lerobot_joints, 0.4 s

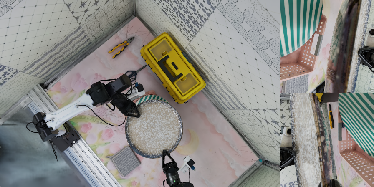R joints 6 83 50 3 -55 66, 360 -118 219, 39 87 -28, -14 -25 -96, 9. L joints -11 100 92 -56 51 -30, 372 112 250, 13 -82 -56, 9 -55 83, 35. Camera 402 111 1210, 5 6 -100, 76 -65 0
{"right_j1.pos": 6.3, "right_j2.pos": 83.0, "right_j3.pos": 50.2, "right_j4.pos": 3.4, "right_j5.pos": -54.7, "right_j6.pos": 65.8, "right_grip.pos": 10, "left_j1.pos": -10.6, "left_j2.pos": 99.8, "left_j3.pos": 91.9, "left_j4.pos": -56.4, "left_j5.pos": 50.8, "left_j6.pos": -30.5, "left_grip.pos": 39}

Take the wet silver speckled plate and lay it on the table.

{"right_j1.pos": 6.3, "right_j2.pos": 84.1, "right_j3.pos": 49.2, "right_j4.pos": 0.6, "right_j5.pos": -52.7, "right_j6.pos": 65.2, "right_grip.pos": 0, "left_j1.pos": -9.8, "left_j2.pos": 96.9, "left_j3.pos": 90.4, "left_j4.pos": -52.8, "left_j5.pos": 55.8, "left_j6.pos": -31.1, "left_grip.pos": 0}
